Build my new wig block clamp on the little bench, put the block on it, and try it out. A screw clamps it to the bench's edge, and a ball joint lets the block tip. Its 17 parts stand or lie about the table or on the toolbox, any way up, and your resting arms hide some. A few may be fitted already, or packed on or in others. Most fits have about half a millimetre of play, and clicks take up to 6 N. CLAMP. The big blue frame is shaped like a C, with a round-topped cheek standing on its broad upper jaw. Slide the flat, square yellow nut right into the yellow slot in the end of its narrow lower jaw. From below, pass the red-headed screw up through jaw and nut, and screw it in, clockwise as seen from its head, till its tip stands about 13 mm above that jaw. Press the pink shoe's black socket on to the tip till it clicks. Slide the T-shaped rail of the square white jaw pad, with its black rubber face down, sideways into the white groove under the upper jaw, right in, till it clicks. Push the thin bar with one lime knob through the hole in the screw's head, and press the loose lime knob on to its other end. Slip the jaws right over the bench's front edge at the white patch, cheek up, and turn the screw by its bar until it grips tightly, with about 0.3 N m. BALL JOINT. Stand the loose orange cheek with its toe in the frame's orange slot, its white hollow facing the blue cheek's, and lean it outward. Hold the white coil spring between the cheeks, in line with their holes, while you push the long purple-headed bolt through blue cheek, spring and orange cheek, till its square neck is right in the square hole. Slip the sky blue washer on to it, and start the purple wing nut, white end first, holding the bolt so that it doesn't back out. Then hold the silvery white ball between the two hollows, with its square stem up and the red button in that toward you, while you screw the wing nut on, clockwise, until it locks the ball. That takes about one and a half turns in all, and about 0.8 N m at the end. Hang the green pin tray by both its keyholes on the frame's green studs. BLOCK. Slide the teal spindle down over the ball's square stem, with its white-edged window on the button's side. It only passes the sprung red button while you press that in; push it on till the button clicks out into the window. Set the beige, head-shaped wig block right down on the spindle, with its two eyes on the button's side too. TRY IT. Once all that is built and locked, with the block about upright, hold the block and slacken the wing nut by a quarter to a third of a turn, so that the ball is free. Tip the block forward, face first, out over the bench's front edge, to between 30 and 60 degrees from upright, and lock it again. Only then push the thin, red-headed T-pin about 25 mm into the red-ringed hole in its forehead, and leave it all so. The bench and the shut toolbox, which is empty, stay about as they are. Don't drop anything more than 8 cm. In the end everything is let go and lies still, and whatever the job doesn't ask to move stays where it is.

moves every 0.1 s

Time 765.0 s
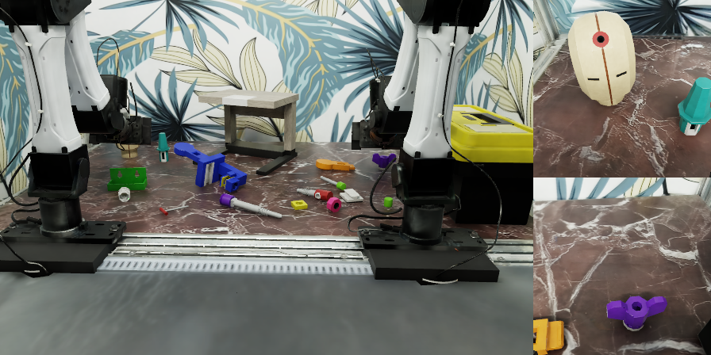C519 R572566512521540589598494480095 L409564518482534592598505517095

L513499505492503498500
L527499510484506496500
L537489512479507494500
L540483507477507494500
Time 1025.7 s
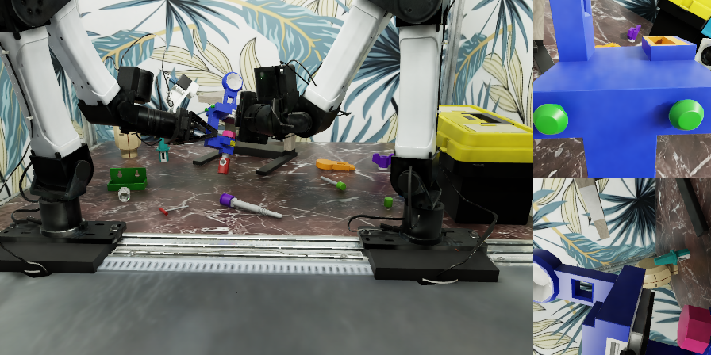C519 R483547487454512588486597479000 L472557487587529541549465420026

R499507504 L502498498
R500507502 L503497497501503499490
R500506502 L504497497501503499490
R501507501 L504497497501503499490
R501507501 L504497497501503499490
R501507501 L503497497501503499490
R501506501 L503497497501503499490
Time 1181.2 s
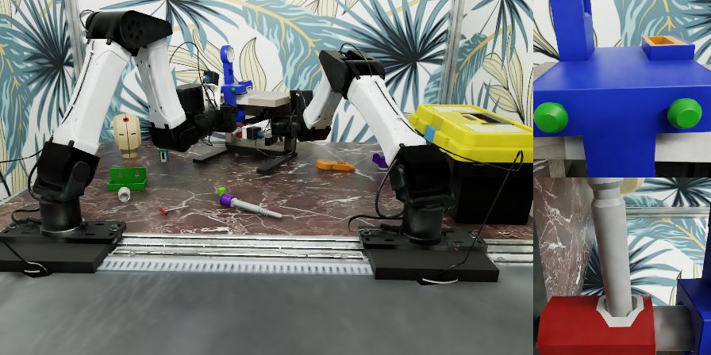C519 R480565553408506539495400502018 L477550536541492591591495459026

R501504499 L511512495499503506490
R501503499 L510511496499503506490
R501503499 L510511496499502506490
R501502499 L510511496499502506490
R501502499 L510511496499502506490
R501502499 L510511496499502506490
R501502499 L510511496499502506490
R501502499 L510511496499502506490
R501502499 L510511496499502506490
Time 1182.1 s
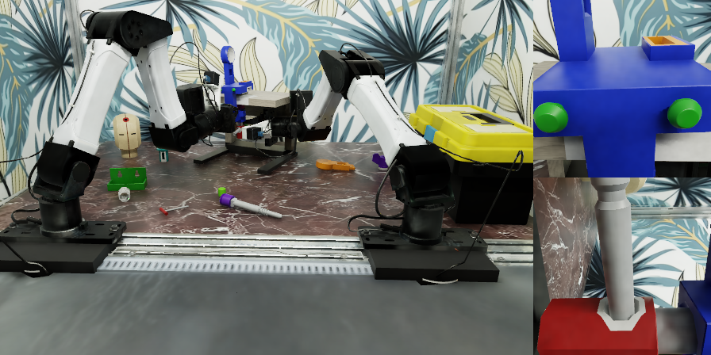C519 R480566553408506539495400503018 L477551536541493591591495459026

R501502499 L509510495499502506490
L508509495498502506490
L507508494499502506490
L507506494498502506490
L506505493498502506490
L506503492499502506490
L506503492499502506490
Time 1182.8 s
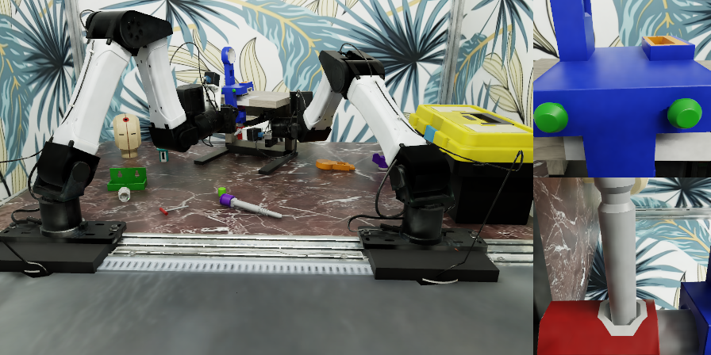C519 R480566552408507538494400504018 L477551535541494591591495459026

L506502493499502506490
R501499502 L506502494499502506490
R501498502 L506502494500502506490
R501498502 L506502495500502505490
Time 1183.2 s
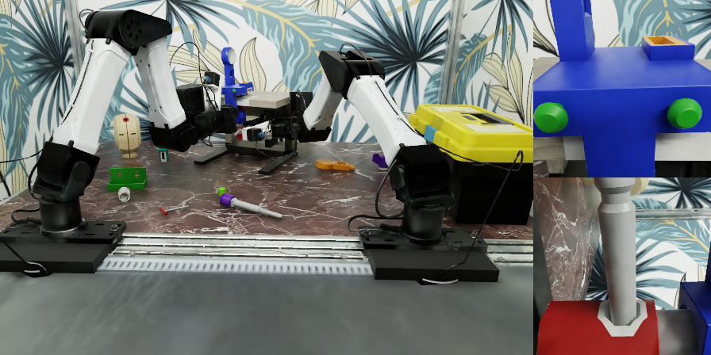C519 R480566552408507538494400504018 L477551535541494591591495459026

R501498502 L506502497500501505490
R501498502 L506502498500501505490
R501499502 L506502498500501505490
R501499502 L506504498500501505490
R500498502 L506505499500501505490
R500498502 L505507499500501505490
R500498502 L505509499500501505490
R500498502 L505509499500501505490
R500499501 L505508499500501505490
L505508499500501505490
L505508499500501505490
L505508499500501505490
L505508499500501505490
L505508499500501505490
L505508499500501505490
L505508499500501505490
L505508499500501505490
L505508499500501505490
L505508499500501505490
L505508499500501505490
R500499501501500500514 L505508499500501505490
R500499501501500500512 L505508499500501505490
R500502500499500500506 L505508499500501505490
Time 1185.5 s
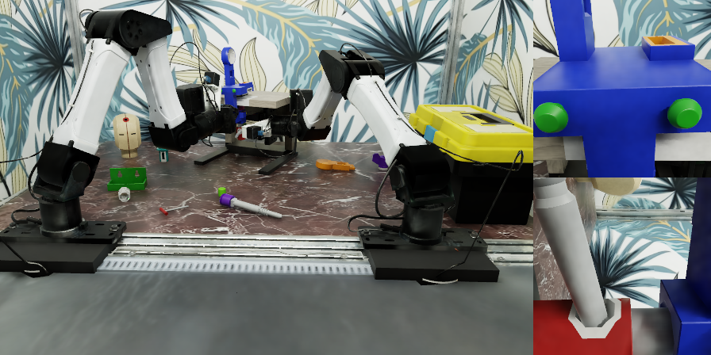C519 R480564553408505538495400501030 L477551535541494591591495459026

R501507498 L505508499500501505490
R501507498 L505508499500501505490
R501507498 L505508499500501505490
R501507498 L505508499500501505490
R501507498 L505508499500501505490
R501507498 L505508499500501505490
R501507498 L505508499500501505490
R501506499 L505508499500501506490
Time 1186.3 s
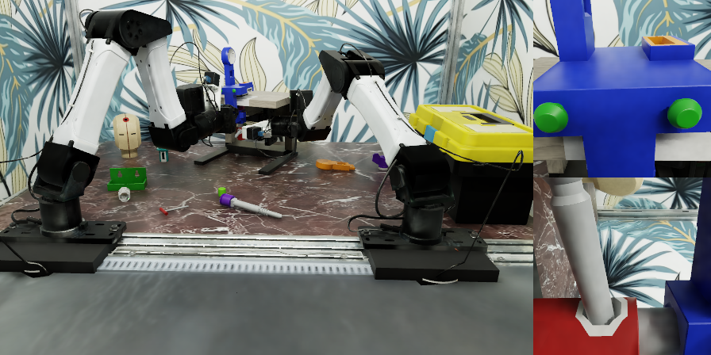C519 R480565552408505538495400502030 L477551535541494591591495459026

R501505499 L505508499500501506490
R500503500 L505508499500501505490
R500503500 L505508499500501505490
R500503500 L505508499500501506490
R500502500 L505508499500501505490
R500502500 L505508499500501506490
R500502500 L505508499500501506490
R500502500 L505508499500501505490
L505508499500501505490
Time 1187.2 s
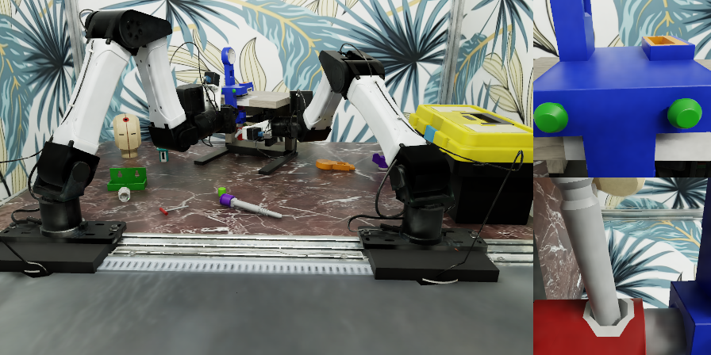C519 R480565552408506538495400503030 L477551535541494591591495459026

L505508499500501506490
L505508499500501505490
L505508499500501505490
L505508499500501506490
L506507497500501506490
L507506496499500506490
L507504494500500506490
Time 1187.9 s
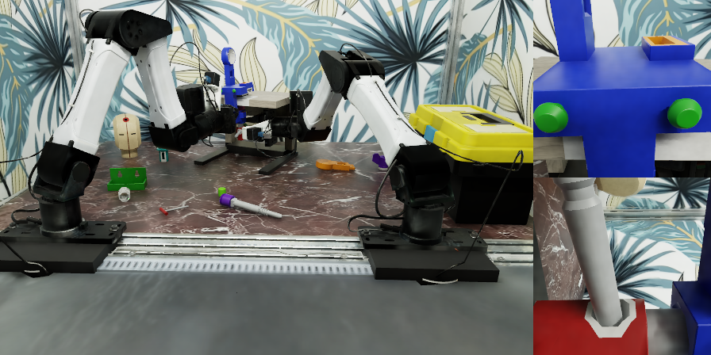C519 R480566552408506538495400503030 L478552535541495591591495459026

L507502493500500506490
L507499493501500506490
L508498492501500506490
L507498493501500506490
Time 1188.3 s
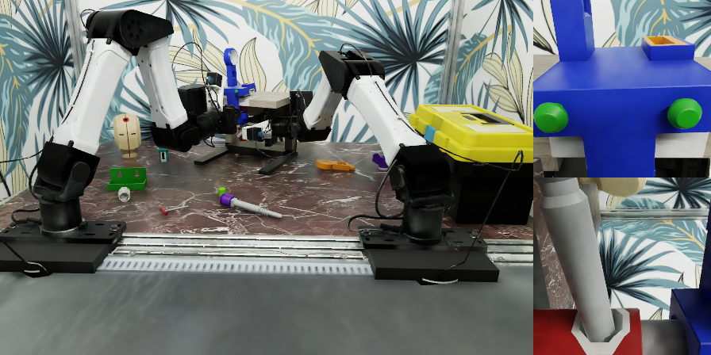C519 R480566552408506538495400503030 L479552534542495591591495458026

L505499494501500506490
L502499496501499505490
L500499498502499505490
L500501499502499505490
L500502499502499505490
L499504499501499505490
L499506499501499505490
L499505499501499505490
L499505499502499506490
L499505499502499506490
L499505499501499505490
L499505499501499505490
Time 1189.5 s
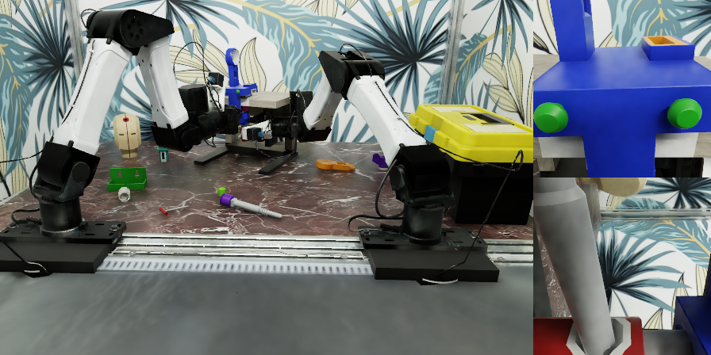C519 R480566552408506538495400503030 L480552534542495591590495458026

L499505499501499505490
L499505499501499505490
L499505499501499504490
L499505499501499504490
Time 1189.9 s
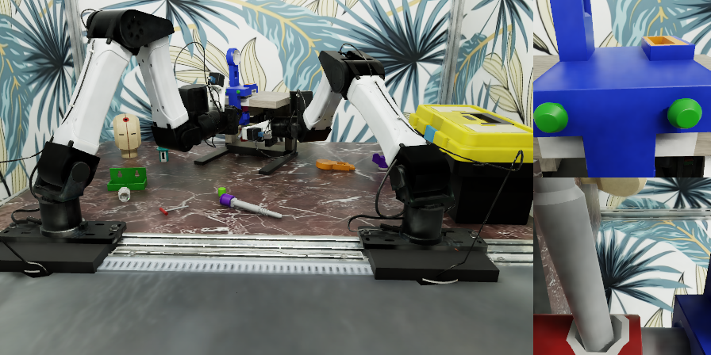C519 R480566552408506538495400503030 L480552534542495591591497458026

L499505499501499503490
L499505499
L499505499
L499505499
